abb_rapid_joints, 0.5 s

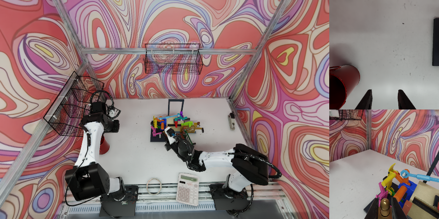R joints 62 93 37 50 25 -3, 275 52 196, 81 58 -10, 59 -80 9, 16. L joints 12 79 74 -62 7 11, 309 347 200, 40 -5 -91, -1 -100 5, 33. Camera -123 65 890, 64 -2 -77, -2 -100 1
T_ROB_R: MoveAbsJ [62.2,92.9,37.3,50.2,25.2,-2.7], vmax, fine, tool0;
T_ROB_R: g_MoveTo 16.0;
T_ROB_L: MoveAbsJ [12.4,78.9,73.9,-61.6,7.0,11.0], vmax, fine, tool0;
T_ROB_L: g_MoveTo 32.7;

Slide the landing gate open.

T_ROB_R: MoveAbsJ [71.6,100.6,29.8,62.5,50.5,0.3], vmax, fine, tool0;
T_ROB_R: g_MoveTo 0.0;
T_ROB_L: g_MoveTo 33.4;
